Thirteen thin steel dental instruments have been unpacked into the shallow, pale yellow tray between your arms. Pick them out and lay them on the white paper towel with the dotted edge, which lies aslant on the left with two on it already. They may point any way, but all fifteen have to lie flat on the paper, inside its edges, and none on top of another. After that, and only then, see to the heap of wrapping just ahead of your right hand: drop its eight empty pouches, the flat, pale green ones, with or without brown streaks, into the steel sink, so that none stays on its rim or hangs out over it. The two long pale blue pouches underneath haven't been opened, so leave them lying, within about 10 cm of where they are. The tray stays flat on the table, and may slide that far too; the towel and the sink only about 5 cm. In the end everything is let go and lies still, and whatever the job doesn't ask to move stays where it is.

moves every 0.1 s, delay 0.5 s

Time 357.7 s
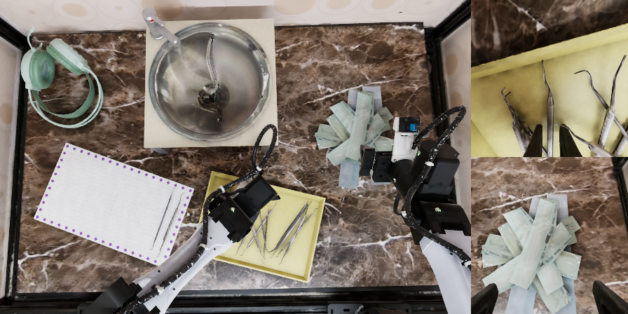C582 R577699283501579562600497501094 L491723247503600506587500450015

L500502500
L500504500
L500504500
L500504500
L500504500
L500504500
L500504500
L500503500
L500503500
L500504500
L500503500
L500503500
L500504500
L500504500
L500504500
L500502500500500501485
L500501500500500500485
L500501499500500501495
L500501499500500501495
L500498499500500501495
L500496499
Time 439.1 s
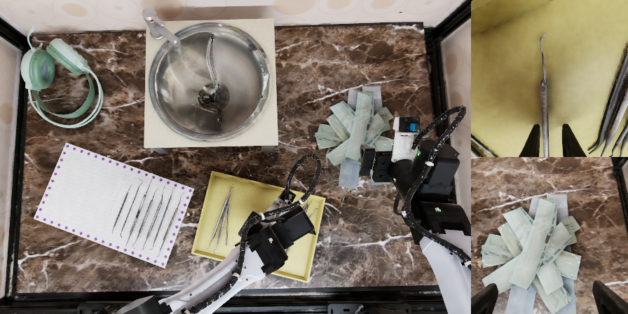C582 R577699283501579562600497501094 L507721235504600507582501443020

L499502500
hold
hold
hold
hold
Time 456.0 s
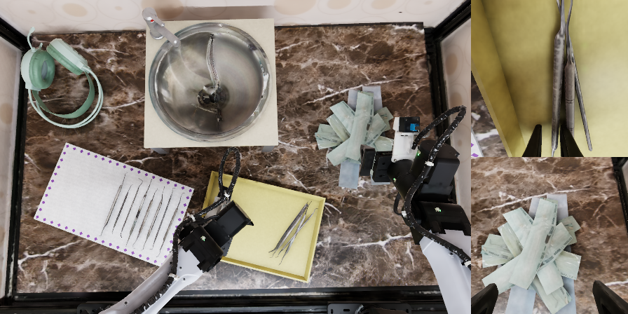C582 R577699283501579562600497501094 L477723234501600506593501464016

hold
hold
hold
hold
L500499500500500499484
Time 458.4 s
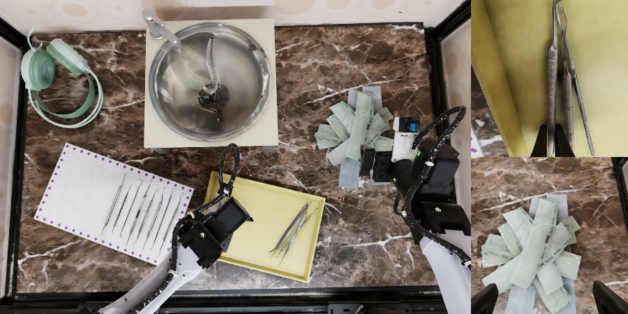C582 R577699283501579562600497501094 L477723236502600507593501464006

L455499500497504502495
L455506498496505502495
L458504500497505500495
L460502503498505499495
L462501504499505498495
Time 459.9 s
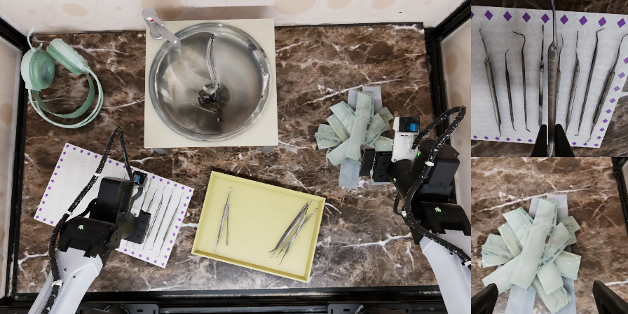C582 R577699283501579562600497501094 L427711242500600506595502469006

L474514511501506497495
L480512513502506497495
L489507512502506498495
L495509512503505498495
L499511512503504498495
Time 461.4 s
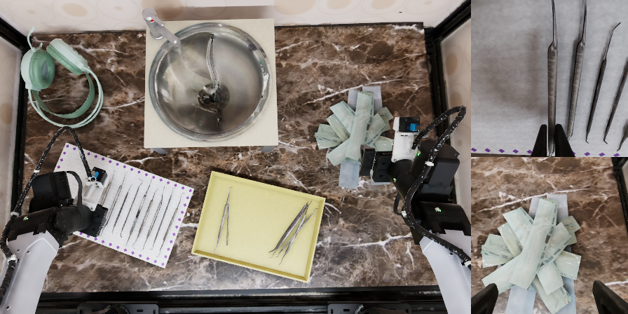C582 R577699283501579562600497501094 L403720245500600506594502465006

L503505503500501496495
L503505503500501496495
L503504503
L502501504
L501500503
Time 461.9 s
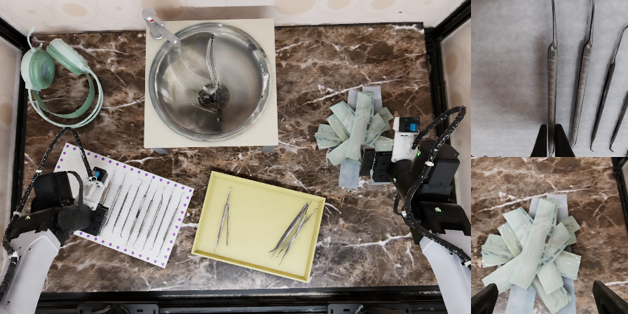C582 R577699283501579562600497501094 L402721246499600507594503465006

L500499502
L500499502
L499499502
hold
L499499502
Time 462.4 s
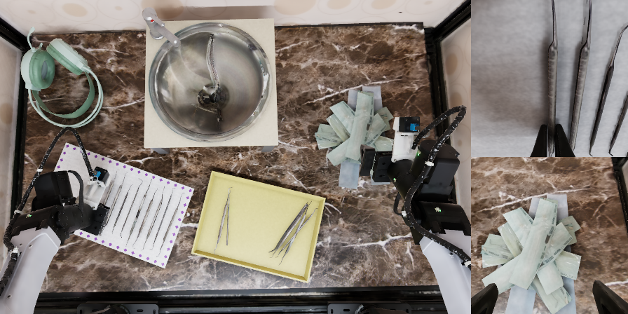C582 R577699283501579562600497501094 L403723246503600506593500464006

L499499502
L499499502
hold
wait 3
L499500500500500501514
L499500500500500501511
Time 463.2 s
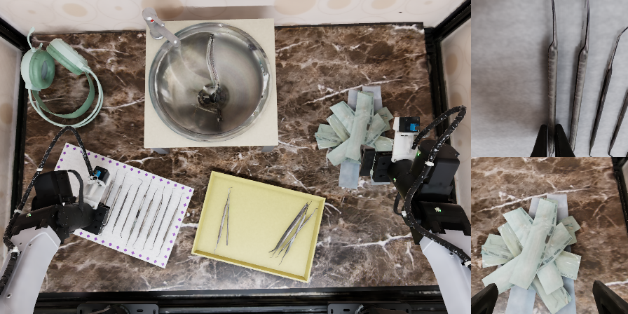C582 R577699283501579562600497501094 L403723246503600506593499464006

L500500500500500501508
L500500499
hold
hold
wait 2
L500486499
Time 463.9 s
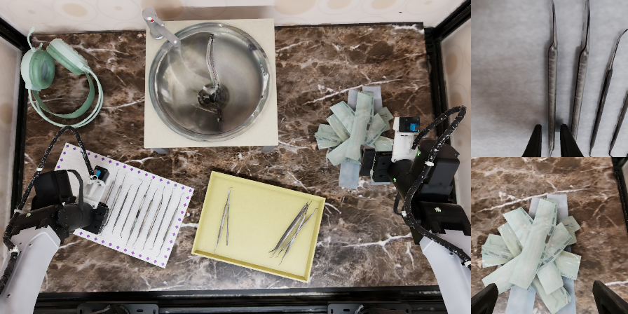C582 R577699283501579562600497501094 L403723246503600507593500464016

L500472499
L514459498500499500500
L528452495501498500500
L542467489499497499500
L547483483496496498500
L544496482495494498500
L542500483496493499500
L541501483497492500500
L540501484497492500500
L540501485498492500500
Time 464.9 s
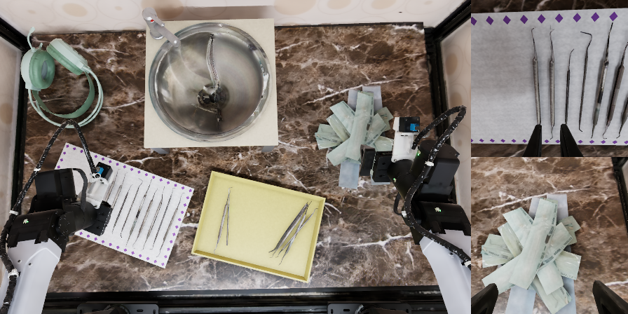C582 R577699283501579562600497501094 L414709247502599510592502462016

L539502486498492500500
L538502486498492501500
L538502488498491501500
L539502490498491501500
L538501492499491501500
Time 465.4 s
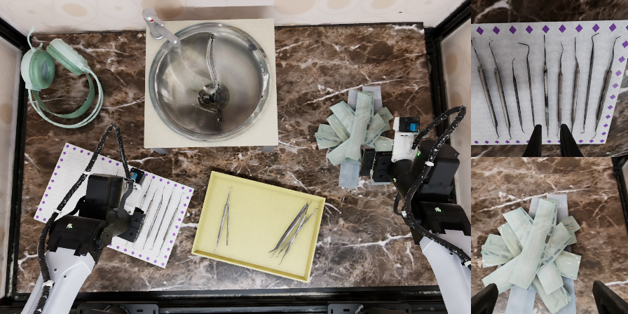C582 R577699283501579562600497501094 L432708243503600508593500463016

L539499494500492501500
L540498495500492501500
L540499496500492501500
L538500495500492501500
L534500494500493502500
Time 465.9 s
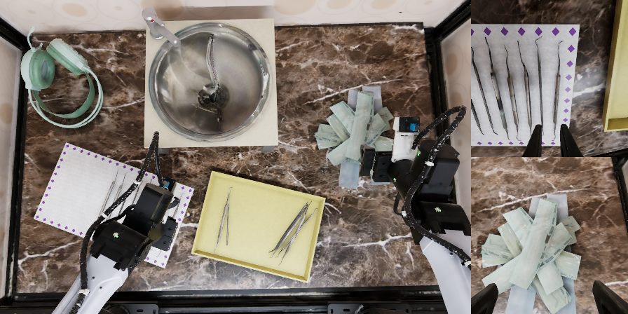C582 R577699283501579562600497501094 L450709238503600507594500465016

L529500495500493502500
L524500496500494502500
L513500497500494502500
L510500497499495502500
L508500497499496503500
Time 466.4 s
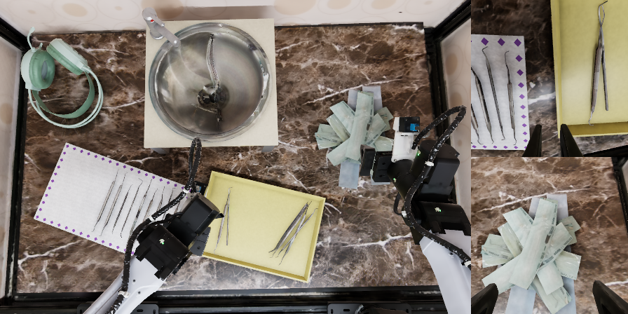C582 R577699283501579562600497501094 L467709235503600507595499468016

L510500497499497503500
L508501496500498503500
L506501497500498502500
L505501497500498502500
L506501498500498502500
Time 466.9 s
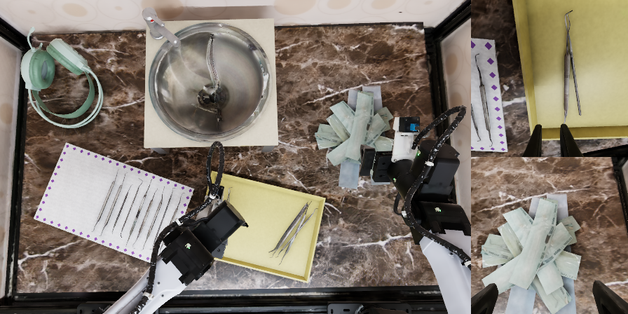C582 R577699283501579562600497501094 L476709235504600508596499472016

L506501498499498503500
L503501498499499503500
L500501498499499503500
L497501498
L497501497
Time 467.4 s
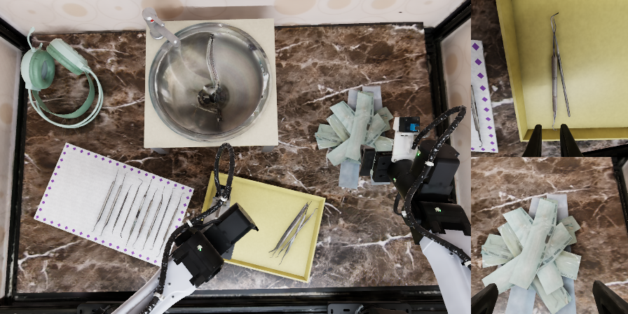C582 R577699283501579562600497501094 L480709234504600508596499473016

L497500498
L497500498
L498500498
L498501499
hold
hold
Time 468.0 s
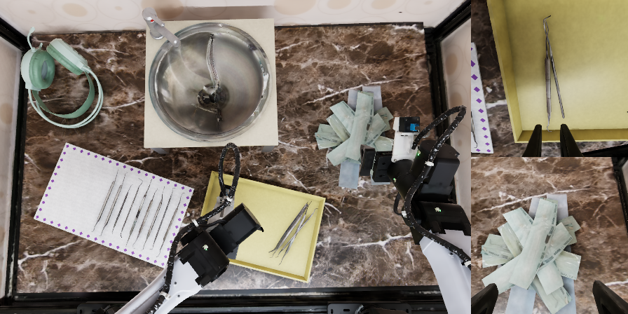C582 R577699283501579562600497501094 L481709234503600508596499473016

hold
hold
hold
L500508500500499500500
L500515500
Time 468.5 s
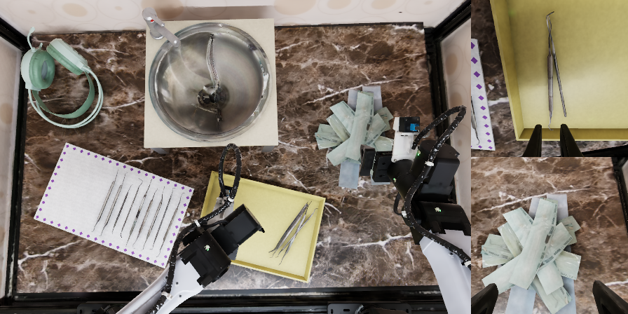C582 R577699283501579562600497501094 L481709233501600507596501474016

L499520500500498500500
L497521499
L497519498
L498516499
L499512500
L499512500
L498513499
L497515498
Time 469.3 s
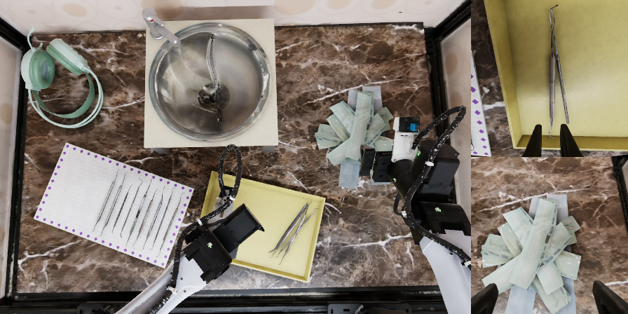C582 R577699283501579562600497501094 L480714233500600507597501475016

L496513498
L497510499
L498507499
L497506498
L496506498
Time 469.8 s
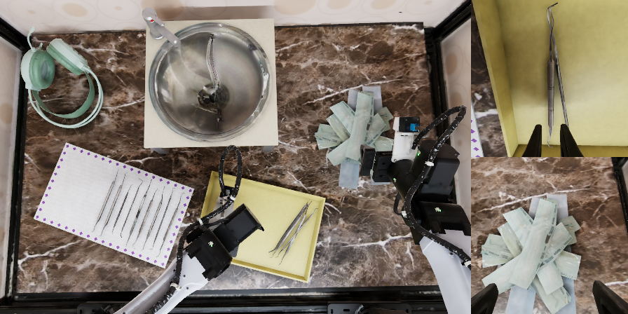C582 R577699283501579562600497501094 L481717234501600507597501475016

L496506498
L497505498
L498502499
hold
hold
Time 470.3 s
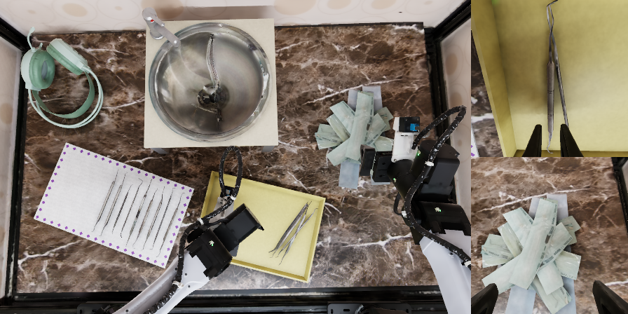C582 R577699283501579562600497501094 L481718234501600507597501475016

hold
hold
L501501500
L502502500
L502505500
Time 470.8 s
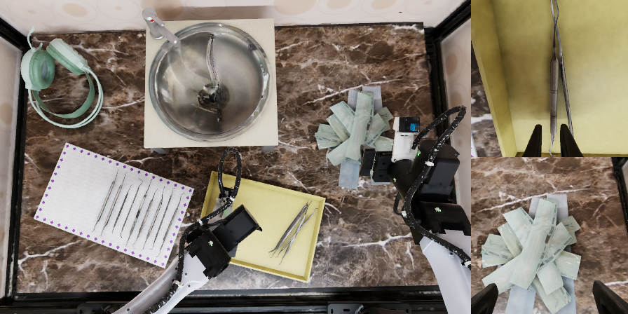C582 R577699283501579562600497501094 L480719233501600507597501475016

L501507500
L501509500
L501508500
L501506500
L501503500
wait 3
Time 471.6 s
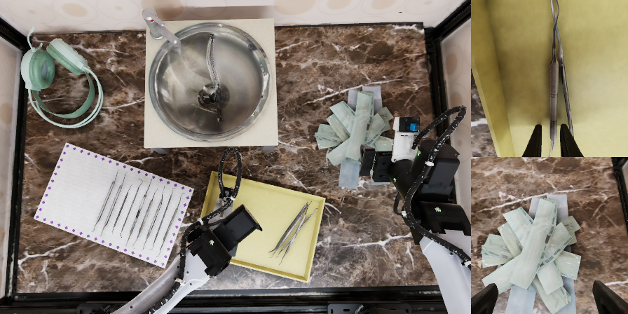C582 R577699283501579562600497501094 L480722233501600507597501475016

L501501500500499500484
L501501499500499500484
L500501499500499500494
L500501499500500500495
L500501499500500500495
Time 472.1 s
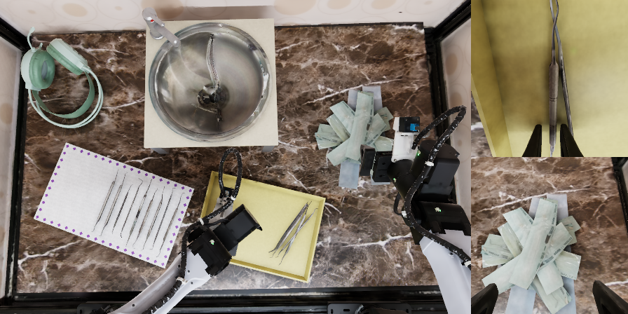C582 R577699283501579562600497501094 L480722233501600507597501475016

L500501499
L500501499
L500487500
L500473500
L485460502
L472449506501502499495
L461456508501503498495
L454471510501504499495
L452488505499506501495
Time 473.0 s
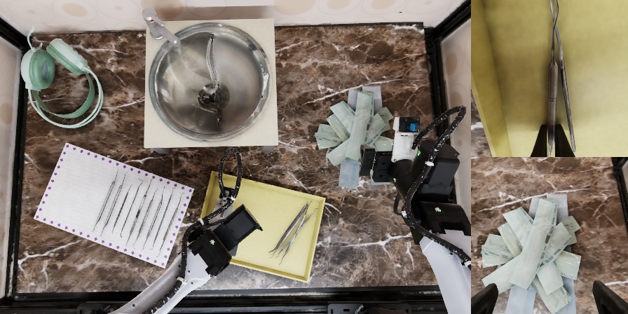C582 R577699283501579562600497501094 L480722233500600507597501476006

L453496501498508501495
L456494504499508499495
L459491506500509498495
L460491507501509497495
L461493506501510497495
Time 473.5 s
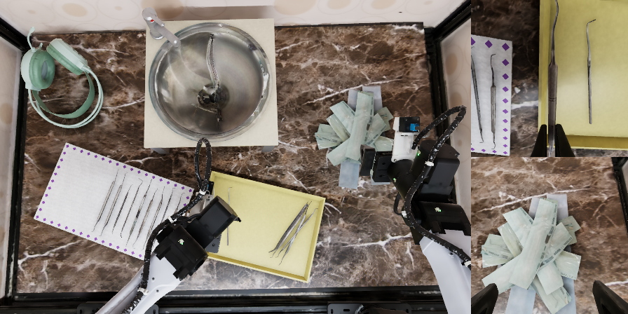C582 R577699283501579562600497501094 L466711237501600509598501479006

L461493506501510497495
L461493507501510497495
L462493508502510497495
L462493508502510497495
L462493508502510497495
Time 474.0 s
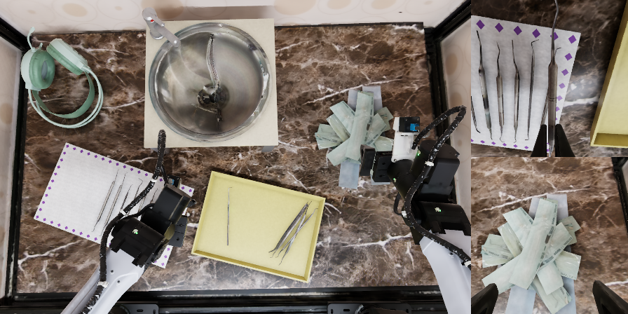C582 R577699283501579562600497501094 L447712239499600506597503478006

L462493510503510497495
L462493510503511497495
L462494511503511497495
L462494512503511498495
L462494515503511498495
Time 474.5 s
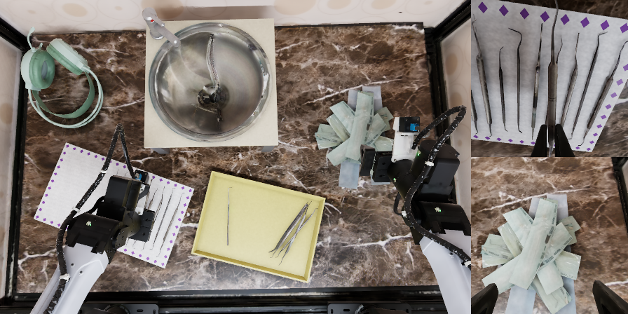C582 R577699283501579562600497501094 L429712242499600504597502476006

L464497518505510498495
L467500518505510498495
L472502516505510498495
L477500517505509498495
L485496517506508498495
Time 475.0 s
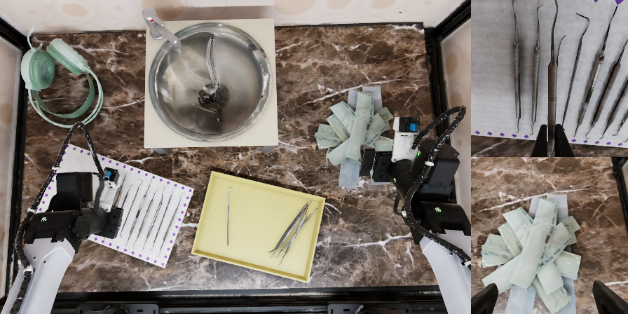C582 R577699283501579562600497501094 L411713244500600502596501473006

L491498516507507498495
L496501514506505498495
L497503512505504498495
L498505509504503498495
L499505507504503498495
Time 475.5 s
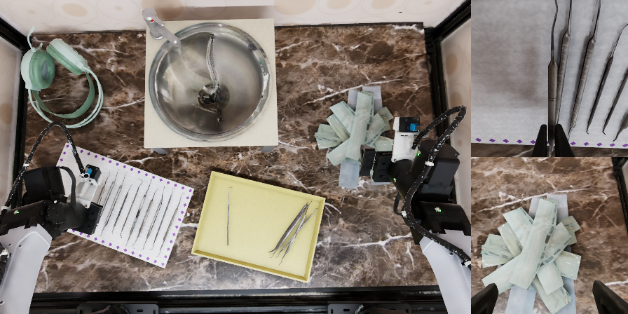C582 R577699283501579562600497501094 L400717246501600501595500469006

L499505505504503498495
L499505505503503498495
L499505506503503498495
L499502506503502498495
L500499505503502498495
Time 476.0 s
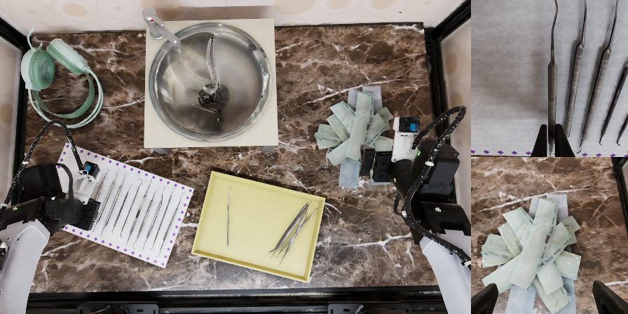C582 R577699283501579562600497501094 L398720248500600504594501466006

L500498504503502498495
L500497503503502498495
L500497503502502498495
L500497503502502498495
L500497503502502498495
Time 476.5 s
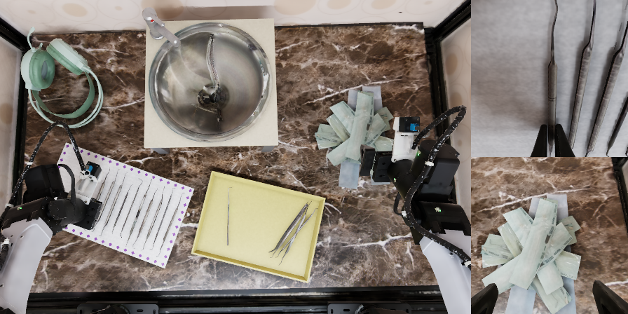C582 R577699283501579562600497501094 L398722248500600505594501466006

L501497503502502498495
L501497503
L500497502
L500498502
L499498502
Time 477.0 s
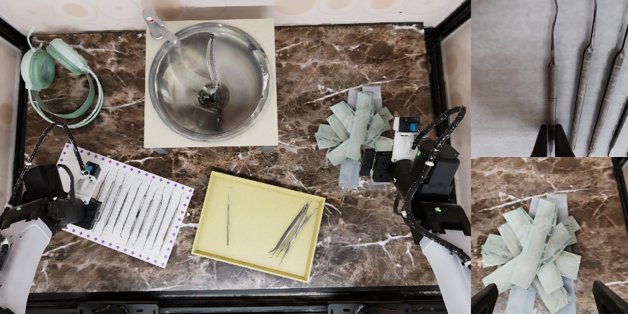C582 R577699283501579562600497501094 L398723249501600505594500465006

L499498502
L499498502
L499498502501500501514
L499498502501500501511
L499498502501500501508
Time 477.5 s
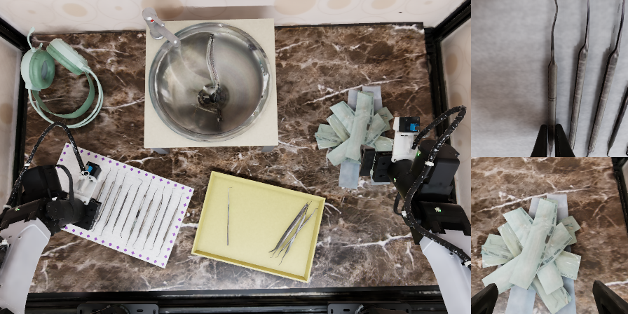C582 R577699283501579562600497501094 L398723249503600506593499464006

L499498501
L499498501
L499498501
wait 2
L500484500
L501469500499499500500
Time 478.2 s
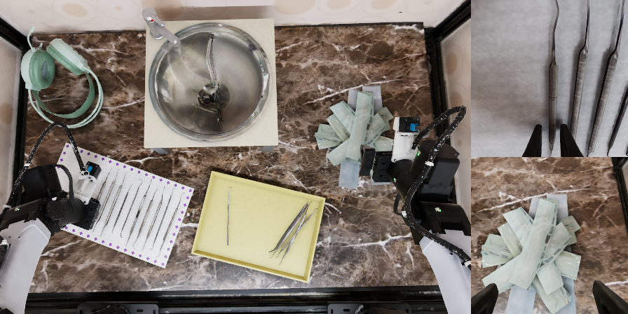C582 R577699283501579562600497501094 L398722249503600507593500464016

L519460498499497500500
L538461494498494500500
L552478487496493499500
L552492484494491498500
L545502485494489498500
L529507485494489499500
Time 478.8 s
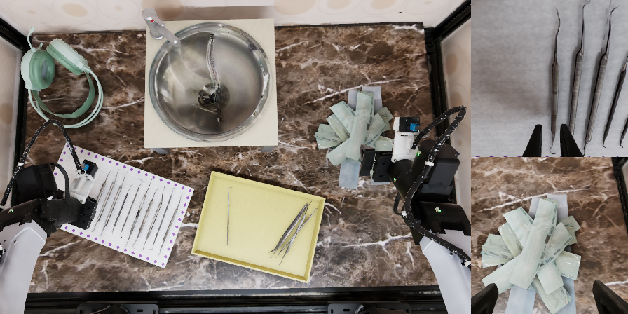C582 R577699283501579562600497501094 L398714252502599511593502464016

L529508485494490500500
L532506487495490501500
L540506487496490501500
L530506488496491501500
L527506488496490501500
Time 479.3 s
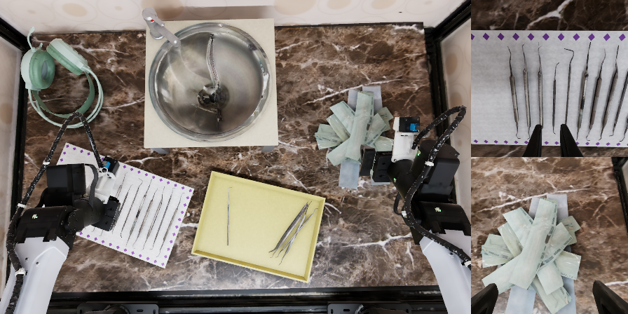C582 R577699283501579562600497501094 L419707250503599511594500466016

L529506489497489501500
L537506489497490502500
L529506491497491502500
L527506494497490502500
L530505497497490502500
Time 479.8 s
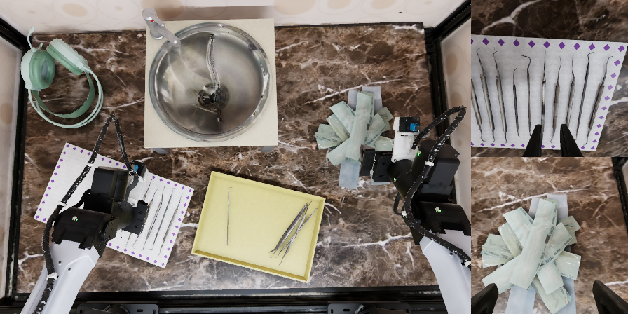C582 R577699283501579562600497501094 L433707248504599510596499471016

L538504498498490503500
L529505497498492502500
L527505496497490503500
L529506496497490503500
L537505497498490504500
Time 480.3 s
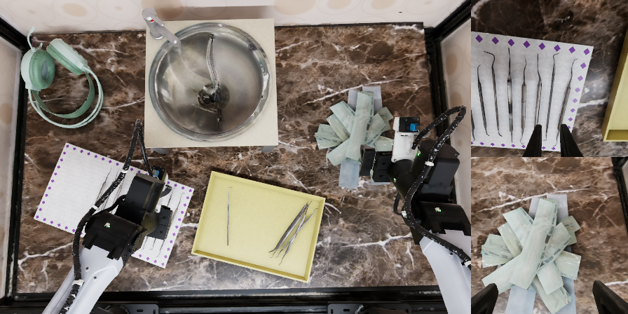C582 R577699283501579562600497501094 L447707245503600509597499476016

L528506495498492503500
L526506495498491504500
L525507495498491504500
L528507497498491504500
L526507495498493504500
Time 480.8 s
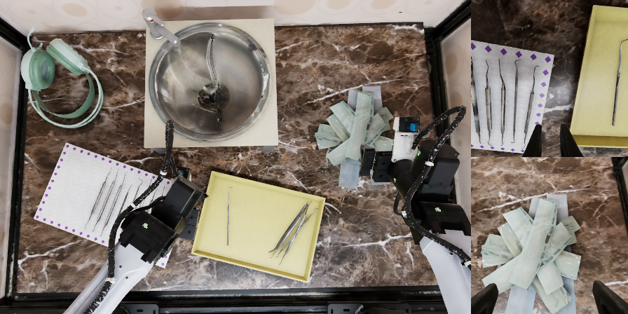C582 R577699283501579562600497501094 L463707243504600509598498481016

L513507496498493505500
L509507497498494505500
L507508496498494505500
L508508496498495505500
L507508496498496505500
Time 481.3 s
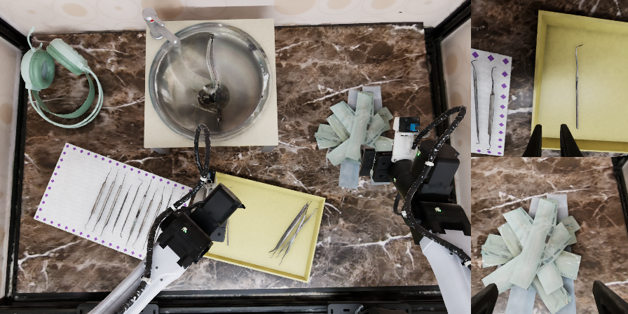C582 R577699283501579562600497501094 L477707242505599509599497486016

L505508497498497505500
L504508497498497505500
L504508497498497505500
L504509497498497505500
L502509497498497505500
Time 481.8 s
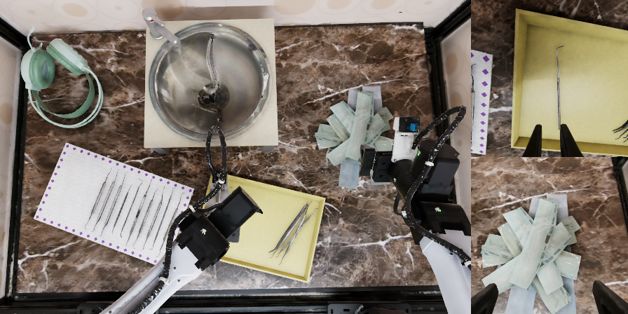C582 R577699283501579562600497501094 L483707242505599509599496490016

L499509497498498506500
L496508497498498506500
L495508497498498505500
L495508497499498505500
L495509497499499505500
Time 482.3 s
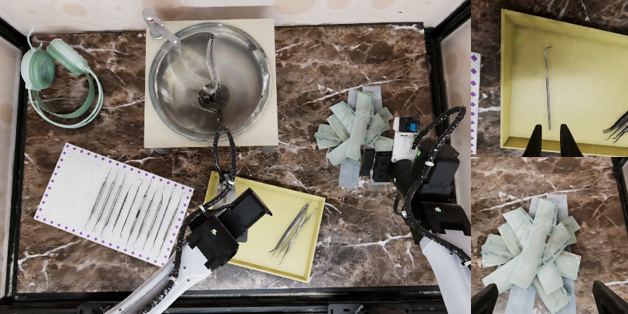C582 R577699283501579562600497501094 L487707242505599509600496492016

L496508498499499505500
L496506498499499504500
L497502499
hold
hold
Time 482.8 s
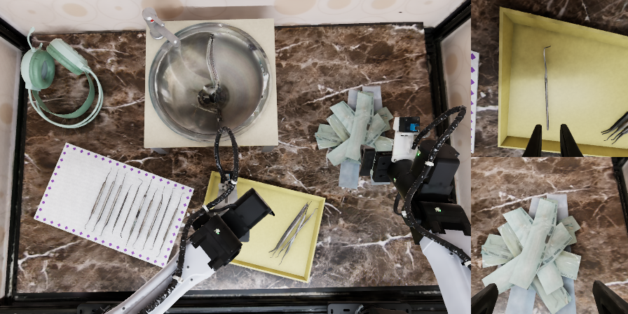C582 R577699283501579562600497501094 L486707241503600509600498493016

L501498501
L501499501
hold
hold
hold
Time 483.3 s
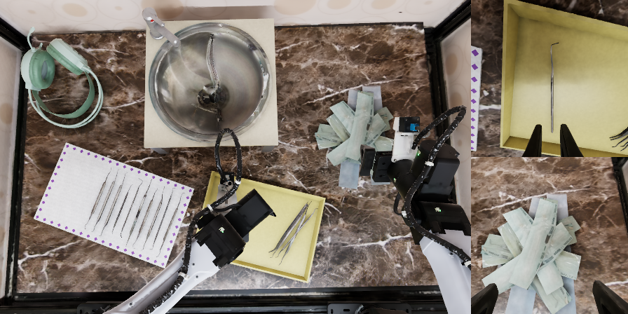C582 R577699283501579562600497501094 L485709241499600508600502494016

L501511502
L500520504500499499500
L500527504
L498526503
L498523502
L499520501
L498520500
L497517499
